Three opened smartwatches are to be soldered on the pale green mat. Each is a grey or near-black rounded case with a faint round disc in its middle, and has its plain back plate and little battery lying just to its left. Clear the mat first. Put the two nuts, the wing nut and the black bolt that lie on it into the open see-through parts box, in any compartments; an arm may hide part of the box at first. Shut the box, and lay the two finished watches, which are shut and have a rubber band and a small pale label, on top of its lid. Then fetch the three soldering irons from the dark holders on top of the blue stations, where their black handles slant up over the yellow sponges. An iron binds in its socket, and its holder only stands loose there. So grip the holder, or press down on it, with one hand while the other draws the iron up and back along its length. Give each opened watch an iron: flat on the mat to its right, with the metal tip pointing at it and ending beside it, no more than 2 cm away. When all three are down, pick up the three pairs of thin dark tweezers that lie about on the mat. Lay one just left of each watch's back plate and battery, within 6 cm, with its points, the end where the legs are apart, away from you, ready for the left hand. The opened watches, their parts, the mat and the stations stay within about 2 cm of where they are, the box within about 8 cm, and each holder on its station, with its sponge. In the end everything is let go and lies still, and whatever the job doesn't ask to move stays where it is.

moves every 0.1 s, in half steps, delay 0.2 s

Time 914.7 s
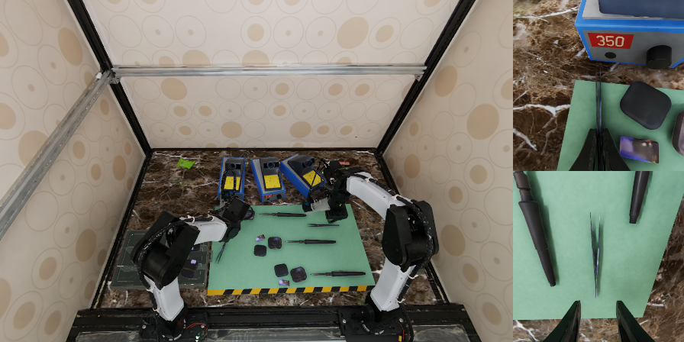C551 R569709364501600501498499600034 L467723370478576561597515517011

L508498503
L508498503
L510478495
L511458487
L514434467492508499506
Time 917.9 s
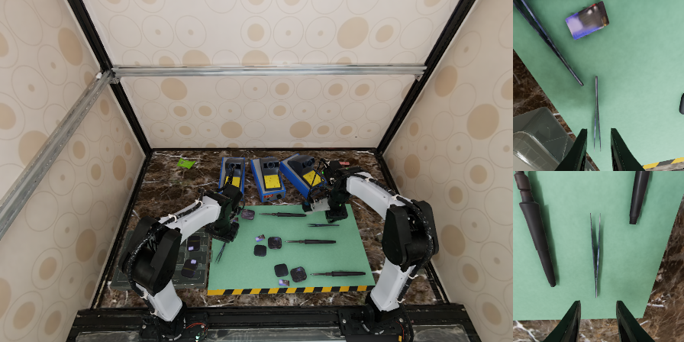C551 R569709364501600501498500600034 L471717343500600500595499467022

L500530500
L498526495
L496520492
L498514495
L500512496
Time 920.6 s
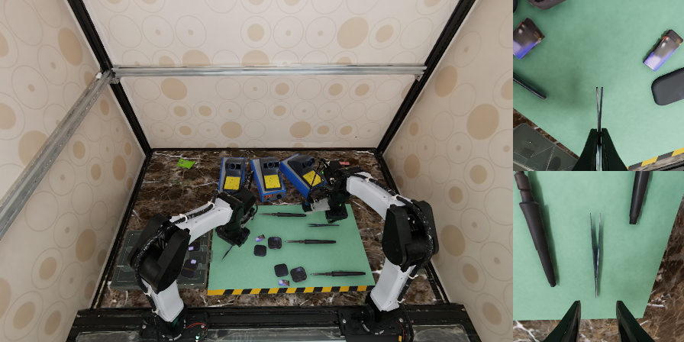C551 R569709364501600501498500600034 L481716340501600499581499441003

L548478473501614498498
L546482472501612498498
L542482473501610498498
L542484473503610499498
L542484473503608497498
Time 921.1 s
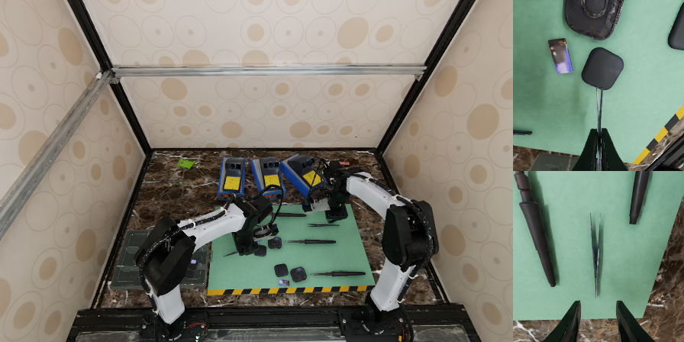C551 R569709364501600501498500600034 L491713333499600498527498404003

L538484472503608497498
L538484473503608497498
L537486475503608497498
L537486475503608497498
L538488473503608497498
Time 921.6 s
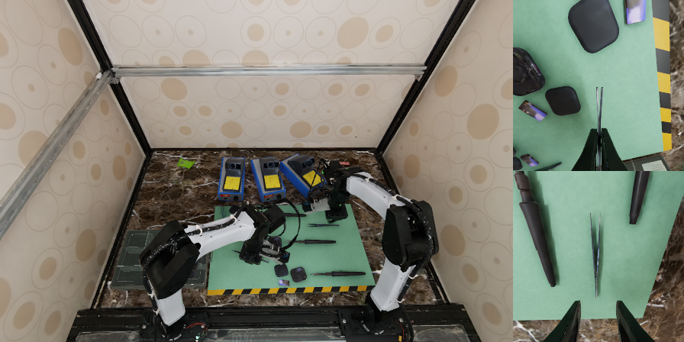C551 R569709364501600501498500600034 L498713326499600498463497407003

L538488472503608497498
L541490470503606497498
L543492471504604495498
L543498469504596495498
L546502468505588493498
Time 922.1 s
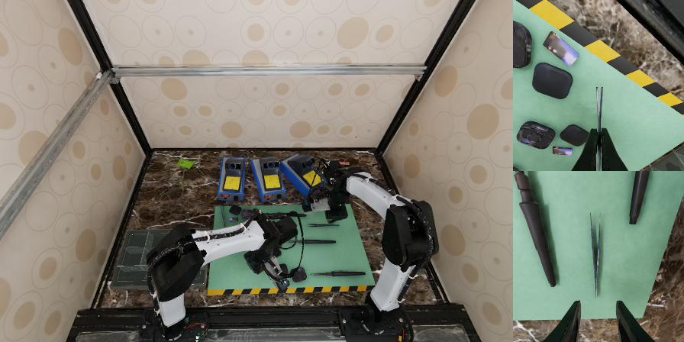C551 R569709364501600501498500600034 L505713318498600498415498447003

L544512474505570491498
L540520479505554491498
L526530488505536493498
L512542492503522497498
L501542496500514500498
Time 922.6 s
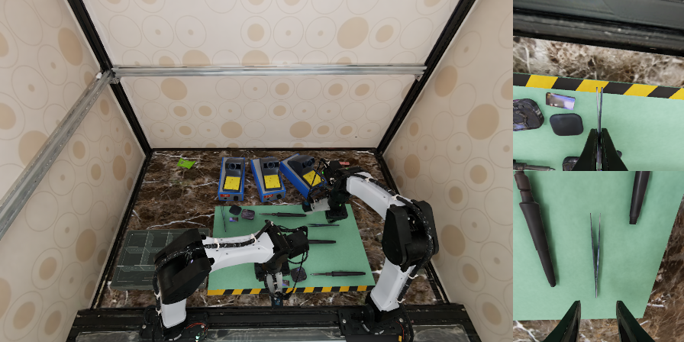C551 R569709364501600501498500600034 L511716312500600499401500489003

L501538498500510500498
L504520500501508498498
L504508501501506496498
L506500502501506496498
L506498502501506496498
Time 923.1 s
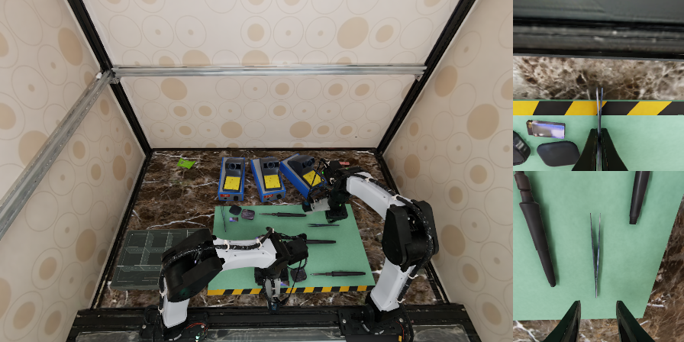C551 R569709364501600500498500600034 L511724310498600498400497495003

L506498502501504496498
L506498502501504496498
L506498502
L506498502
L506498500
L506498500
L506498500
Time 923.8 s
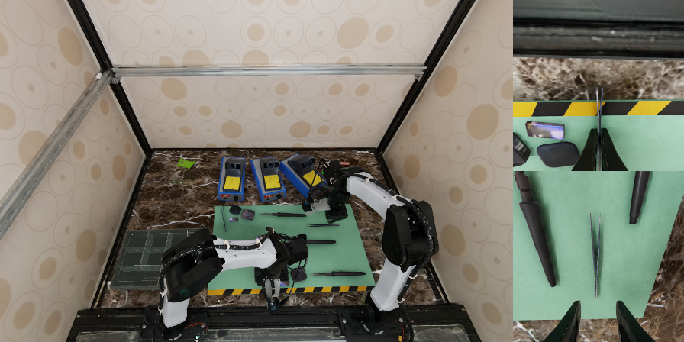C551 R569709364501600500498500600034 L510724310497600498400497497003

L504498500
L504498500
R497516509506500502500
R493532519509500503500
R494556511505500504500
R497576497499502502500
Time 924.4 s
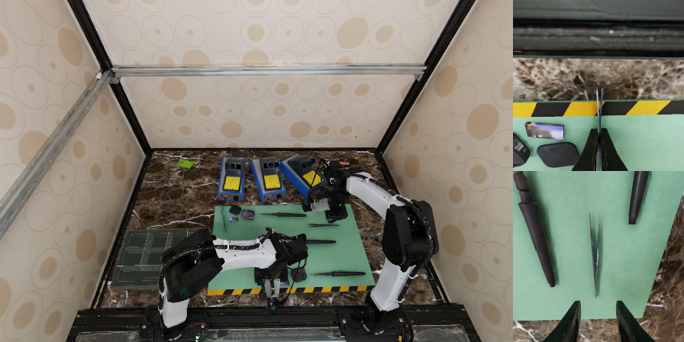C551 R568710364501600501498499600034 L510724310497600498400497497003

R498570495
R497554497499502502500
R496536505
R497528503501500503500
R498522499
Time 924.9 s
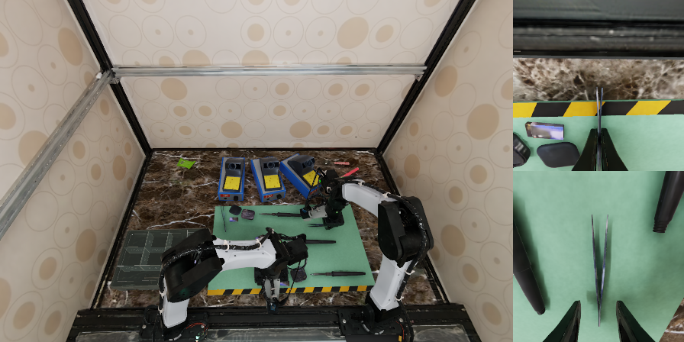C551 R569721363501600499498501600034 L510724310498600498400498497003

R499516497 L496498499
R500512496 L487498495498500506498
R500510496 L487498495498500506498
R500508496 L487498495498500506498
L487498495498500506498
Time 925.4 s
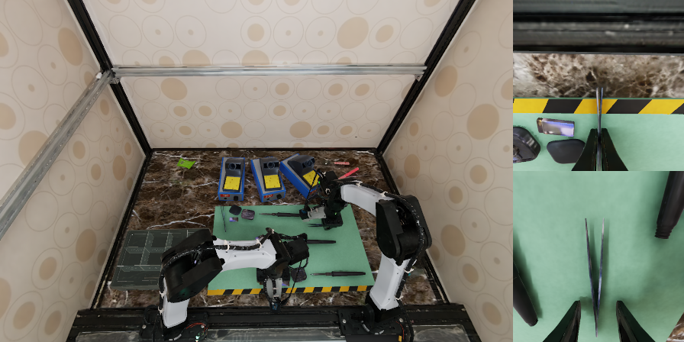C551 R568723363500600500498500600034 L513724311501600500400501498003

L489498496
L492498497
hold
hold
hold
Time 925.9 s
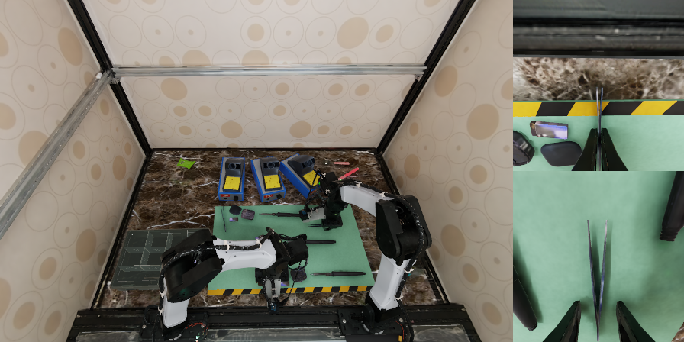C551 R568724363500600500498500600034 L511724310499600499400499498003

hold
R500500500500500500465 L502498501500500500516
R500500500500500500465 L502498501500500500516
R500500500500500500485 L502498501500500500512
hold
